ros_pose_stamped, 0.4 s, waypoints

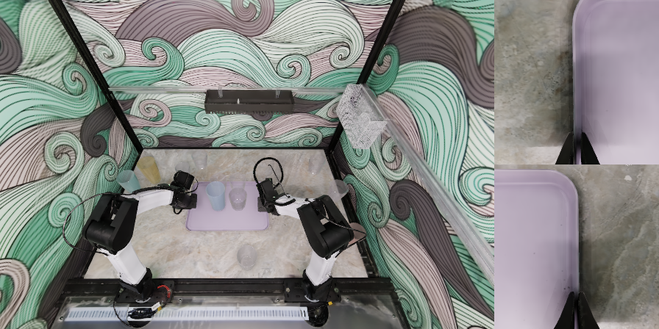R 358 -164 21, 52 1 -86, 0 -100 -1, 6. L 359 207 20, 36 1 -93, 1 -100 0, 6. Camera -130 -64 879, 65 0 -76, 0 -100 0
right_pose: {position: {x: 0.3585, y: -0.1645, z: 0.0207}, orientation: {x: -0.963, y: 0.000, z: -0.268, w: 0.005}}
right_gripper: {position: 0.0057}
left_pose: {position: {x: 0.3588, y: 0.2070, z: 0.0200}, orientation: {x: -0.983, y: -0.002, z: -0.182, w: 0.002}}
left_gripper: {position: 0.0060}

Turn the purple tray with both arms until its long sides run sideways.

right_pose: {position: {x: 0.3588, y: -0.1650, z: 0.0225}, orientation: {x: -0.963, y: 0.003, z: -0.271, w: 0.002}}
right_gripper: {position: 0.0000}
left_pose: {position: {x: 0.3614, y: 0.2056, z: 0.0216}, orientation: {x: -0.982, y: -0.001, z: -0.187, w: -0.001}}
left_gripper: {position: 0.0000}
